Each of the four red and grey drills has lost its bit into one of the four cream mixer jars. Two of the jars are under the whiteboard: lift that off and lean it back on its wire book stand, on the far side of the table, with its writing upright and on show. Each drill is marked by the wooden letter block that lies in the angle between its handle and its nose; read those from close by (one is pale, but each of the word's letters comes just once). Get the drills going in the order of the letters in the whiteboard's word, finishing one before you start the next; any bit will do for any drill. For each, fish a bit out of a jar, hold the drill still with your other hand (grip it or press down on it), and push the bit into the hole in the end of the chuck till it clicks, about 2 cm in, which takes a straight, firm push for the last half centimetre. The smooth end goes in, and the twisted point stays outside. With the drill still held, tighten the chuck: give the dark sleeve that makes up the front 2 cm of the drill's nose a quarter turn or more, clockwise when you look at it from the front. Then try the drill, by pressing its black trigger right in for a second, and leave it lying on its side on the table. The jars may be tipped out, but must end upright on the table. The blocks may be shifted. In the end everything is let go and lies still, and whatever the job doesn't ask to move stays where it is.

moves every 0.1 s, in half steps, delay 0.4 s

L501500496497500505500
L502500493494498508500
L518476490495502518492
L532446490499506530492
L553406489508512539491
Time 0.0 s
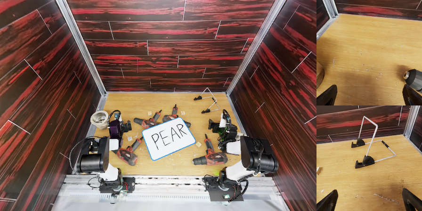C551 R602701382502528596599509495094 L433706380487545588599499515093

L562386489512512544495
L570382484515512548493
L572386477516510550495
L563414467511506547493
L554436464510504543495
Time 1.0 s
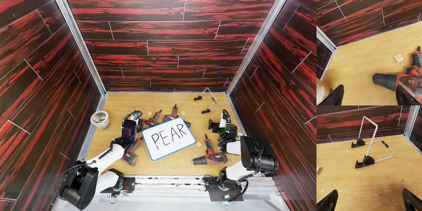C551 R602701382502528596599509495094 L460682372491530595593536498074

L537460471513502521500
L529464472513500521495
L533466466514500523495
L553466456514506525500
L540470466512504517500
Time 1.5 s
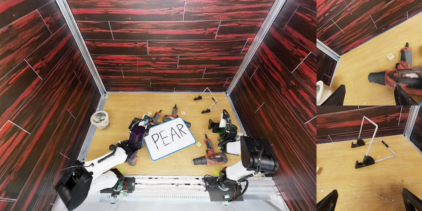C551 R602701382502528596599509495094 L472678365494525597585552492069

L534474468512502519495
L537478465511502522495
L554478453512506525500
L541480464510504518500
L538476467512502517500
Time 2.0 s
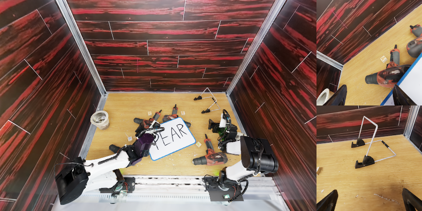C551 R602701382502528596599509495094 L482676357499520598576564488064

L543472463512502517500
L558472452513506521500
L545472465511504513500
L540474466511502515492
L542478461512504517492
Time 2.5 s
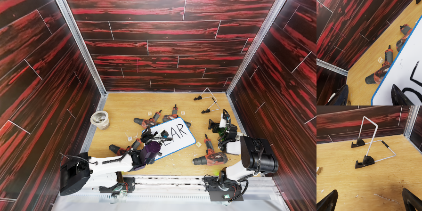C551 R602701382502528596599509495094 L492676348504516599564576485061

L559480450513508521495
L545480463511506513500
L541482464511504513495
L546482460511506515495
L559488450510510520500
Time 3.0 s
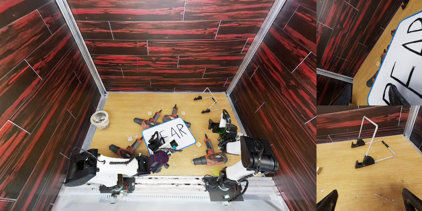C551 R602701382502528596599509495094 L503676338511512599550585484053

L567496445510512524495
L565500448510512524495
L559504454510510524500
L559516460509510527500
L561524466509512527500
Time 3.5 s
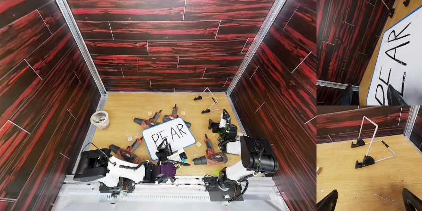C551 R602701382502528596599509495094 L514677327520509598535593485048

L554524472507510523500
L544528486505508522495
L539524498503506516495
L537522503502504514500
L533522504502506512500
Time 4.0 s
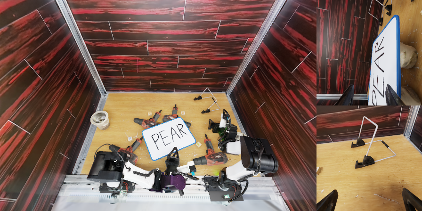C551 R602701382502528596599509495094 L526683318528509595514598487044

L527514506501504508500
L520508510499502504500
L518506511
L517508514499498503500
L514510512
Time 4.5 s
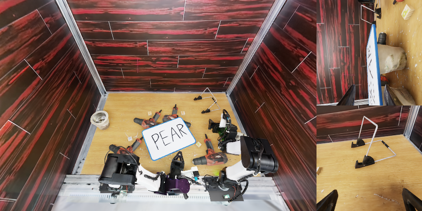C551 R602701382502528596599509495094 L531691317532511594499599489040

L513510515499498503500
L511512513499498504500
L509508510
L511502507
L510498505
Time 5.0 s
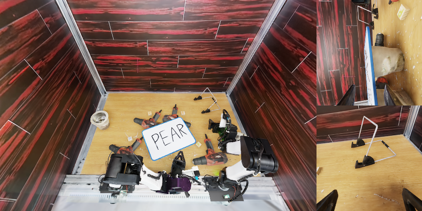C551 R602701382502528596599509495094 L533693318531512594495599489040

L510498505
L508498506
L508498506
L506498505
hold
hold
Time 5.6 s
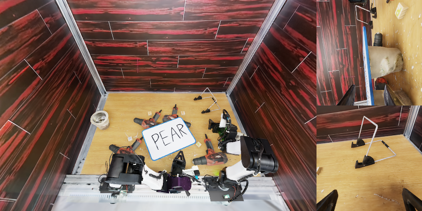C551 R602701382502528596599509495094 L533694319531513594494599489040

hold
hold
hold
hold
L503498501499502498500
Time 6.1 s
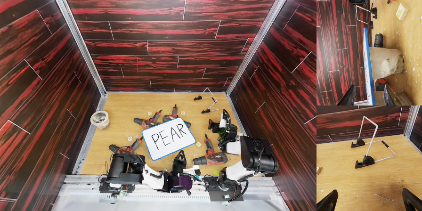C551 R602701382502528596599509495094 L534694320530513594494599489040

L506498505
L511496513501502496500
L514496523500502494500
L517496532500500494500
L518496536500500494500
L520496536500502494500
L519496534500504494500
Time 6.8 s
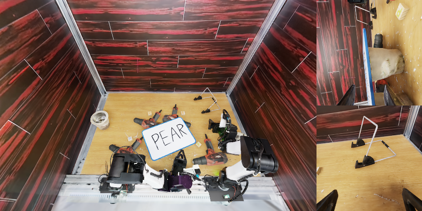C551 R602701382502528596599509495094 L534695321531513594493599489040

L517496532500504494500
L517496532500502494500
L515494520502502493500
L513496515502502493500
L509496514500502494500
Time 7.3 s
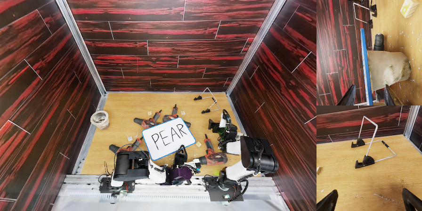C551 R602701382502528596599509495094 L536696328529513595492599489040

L507494510500502494500
L506492506500502494500
L506492500500502494500
L506494498500502494500
L506494498500502494467
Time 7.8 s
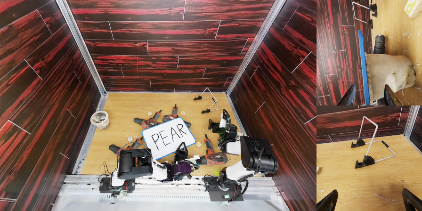C551 R602701382502528596599509495094 L537697334529513595492599489040

L504494499500502494467
L504494499501500496483
L497508497
L497512497500502506500
L497512497500502506500
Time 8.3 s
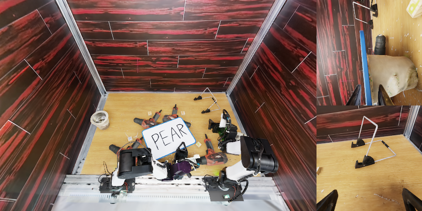C551 R602701382502528596599509495094 L538696335529512595495599489015

L497510497499502509500
L495510497499502509500
L495502497499502509494
L495492497499502509494
L497484499497502505494
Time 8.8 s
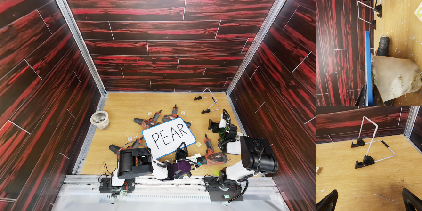C551 R602701382502528596599509495094 L538694335529511595498599489007

L499480498
L498482501
L500484500
L500484500
L500484500
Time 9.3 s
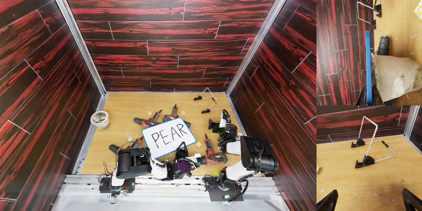C551 R602701382502528596599509495094 L538693335529512595495599489006

L500484500
L500484500
L500486500
L501486502
L503488501503498495495
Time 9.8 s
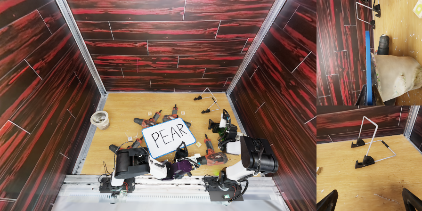C551 R602701382502528596599509495094 L538693335529513595493599489006

L503488501503498495495
L503488501502498493495
L503490501502498493495
L503490501503498495495
L503490501
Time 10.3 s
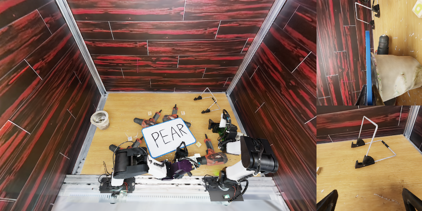C551 R602701382502528596599509495094 L538693335530514594492599488006

L501492502
L501496502
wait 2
L500498500
L500498500499500503495
L500484500499500504495
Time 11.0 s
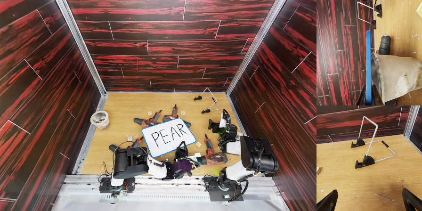C551 R602701382502528596599509495094 L538692335529512595495599489005

L498470501500500506495
R499508496495500504500 L502448499499502503495
R496516495491500505500 L504426499499504498495
R485520492480498515491 L509406501500512487495
R474514491472496526491 L511400503500520481495
R461474498470494537490 L503408510501530477495
R447438504472492543494 L495416516502534474495
R441426500472490543492 L487434519502534474495
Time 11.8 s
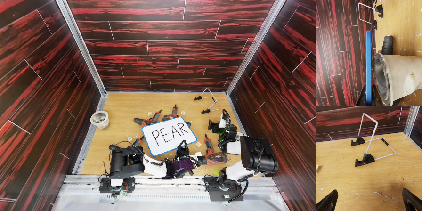C551 R602703381502530595599510495094 L538688335530514595492599488005

R440436490468490544494 L490444514504534473495
R450464480464492539500 L495452506505532475495
R450464476463492537494 L496452501505534475495
R448452477465492536495 L494446500506534473495
R452442480471492534500 L492444501507532470495
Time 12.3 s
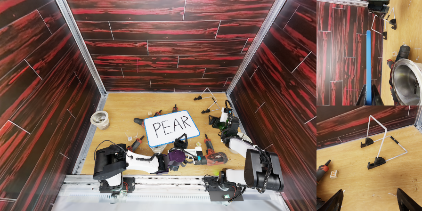C551 R596691383492540591596528496077 L538672338545508589505599489005

R451432478473492534495 L491440499509530468495
R450432474471492534495 L491440497508532466495
R451436472472492532500 L490438495509532468495
R449430470473492534494 L486434494508532466495
R450432468471492534494 L485428492509534462495
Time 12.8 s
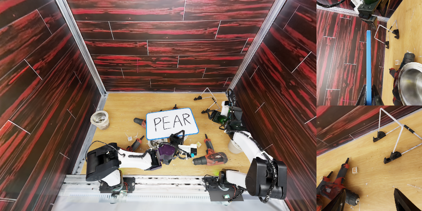C551 R588680382479552583589545494070 L535668341558503581512599488005

R453438471470492533500 L486432488509532463495
R451438472469490533495 L485432486509534463495
R450440468467490534495 L484428484509534463495
R452446467468490531500 L484428482509534463495
R451440463469488533495 L479422481509534463495
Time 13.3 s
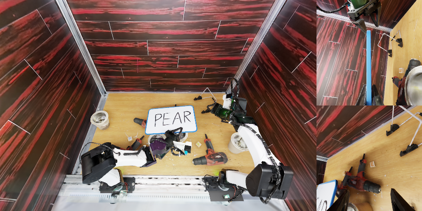C551 R581664380467556576580560490061 L532665344568496573519597487005

R449438459467488534495 L476422478509536463495
R452444463470488533500 L478424478510534465495
R449440459470488533495 L475422474508534466495
R446440456469486535495 L474420471509536468495
R452444461472488532500 L475422468509532470495
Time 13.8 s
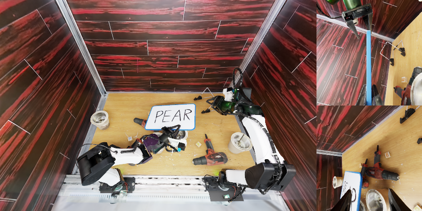C551 R574650377454559566569571484053 L529662345577489563527595484005

R446442456473486534500 L469412468509532470495
R442440451472484536500 L466406465508532472495
R444442457477484533500 L460400467510528472495
R452450461483486526500 L460400467513522475495
R467470470486490517500 L476424470510518480495
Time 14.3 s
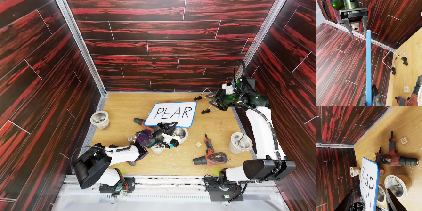C551 R566637373440558555556580478047 L525656346583482553534591478005

R479484479489492512500 L488446475508514485495
R488492487492494507500 L493458479506512487495
R490496488494496506500 L494460481507508489495
R491494490497496505500 L493458483507508489495
R491492490 L491458486509506489495
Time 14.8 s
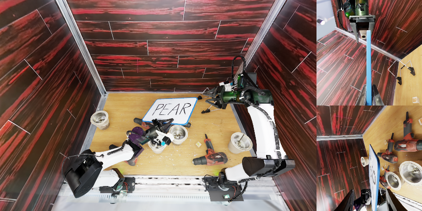C551 R559628368429553546546585474047 L519646345585472545541588477005

R493492492 L491458486509504489495
R494494494 L493462490507502489495
R496494495 L494468494508502491495
R499496496 L497478497506500494495
R499496498 L497488499
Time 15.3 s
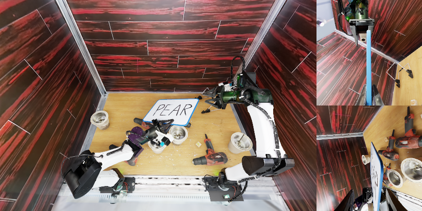C551 R558628368427553544545585472047 L519645343586472542541588475005

hold
L501504502
L501504502
L501504502
L501504502
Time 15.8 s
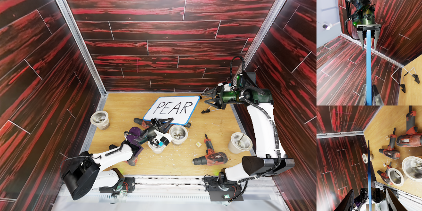C551 R557628367426552543544585473047 L519640342585466540544587478005

L502504499
L502504499
L501504502
L501504502
L500504500
R499498504 L502504499
R499498509504502501500 L501504502
R492506515 L501504502
R485514519505504503500 L501504502
R478526522
R477534526500506500500 L500504500
R477528533502506499500
R477526534502506499500
R477524534504506499500 L501504502
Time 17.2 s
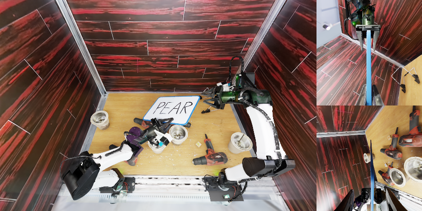C551 R555628367425550543543586474047 L519640342585466540544587478005

R479524534504506499500
R487522531501506497500
R491520530501506497500
R492522528501506497500
R490526528
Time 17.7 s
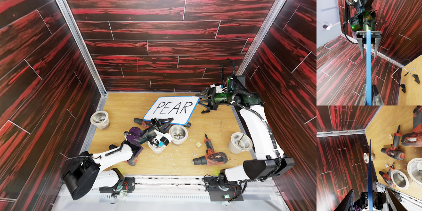C551 R549632369425550542543587474047 L519640342585466540544587478005

R490530526
R491530526
R489532525497504497500
R493530523
R497526522
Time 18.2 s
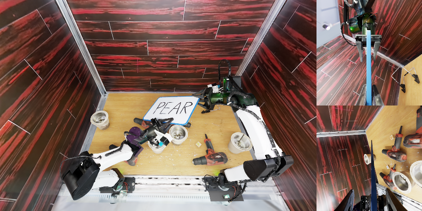C551 R546633371425549543542587475047 L519640342585467540544587478005

R501526523
R503526522
R502526520
R502526520497502497460
R502524518497502497460
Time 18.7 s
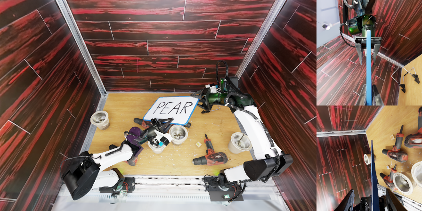C551 R544634371425549543542587475047 L519640342586467540544587478005

R502514512497502499473
R502506506499502498495
R503502503
R501502504 L499496498
R501502504 L499496498
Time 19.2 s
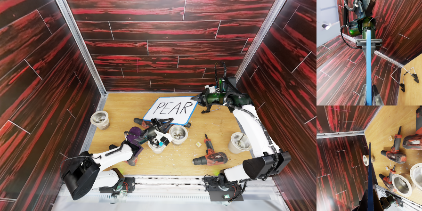C551 R544637373425551543543586473005 L519641342586467540544587477005

R501502504 L499496498
R501502504 L499496498
L499498498
R501502504
L501496497
L501496496
L501496496
L499496498
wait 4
L500498500500500500539
L500498500500500500539
L503504501496500501527
R494480487506494506496 L506520506489502506500
R494476487508492506496 L503520501489504506500
R494476487508492506496 L497522499489504506500
R494476487508492506496 L481530485489506506500
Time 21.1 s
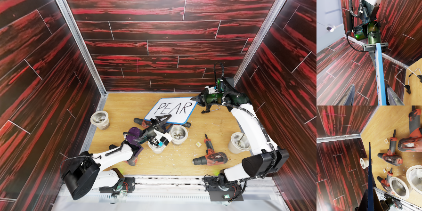C551 R545640375429554544545584469005 L518638342584463539546587482043

R494478487508494506496 L461538477489506506500
R498480494509496503496 L444562476482502510500
R503484501513496502496 L436580485475498514500
R504492505511498501496 L456578495473498513500
R518498517516502497496 L476598512459494522500
R527496525523504493496 L495628525443492533500
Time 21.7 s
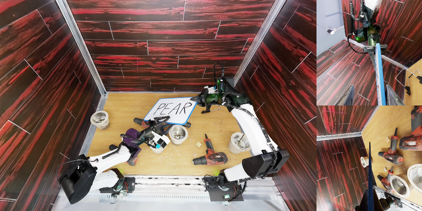C551 R544639374427553543544585471005 L514638338585463537546587483043

R544496532530508488496 L505642536433490540494
R552496538536510487496 L511646541426486545494
R556500539539512485496 L520642544425484547494
R555500539541512483496 L523626541425484547500
R553498540541510483496 L523614533429484546500
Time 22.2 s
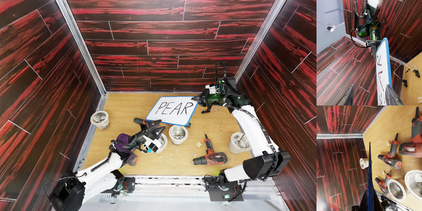C551 R547640376428551548547586479005 L506641335585467541544588480042

R553494540543510482496 L520618531427482546500
R555492539543510482496 L517624526427482548495
R555492539545510482496 L513622521428482550495
R555488539545510482496 L509618516430480550495
R555486539546510481496 L507612510430480550500
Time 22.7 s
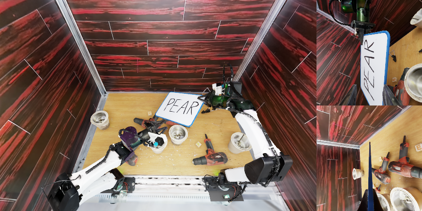C551 R556643381436548560555583491005 L509650341585493552531586460036

R555484539546512481496 L504612505432480551500
R555480539548512478496 L501610502432480551500
R556478539548512478496 L497610497432480551500
R558476538550512478496 L493608492432480551495
R558474536550512478496 L489606487433480553493
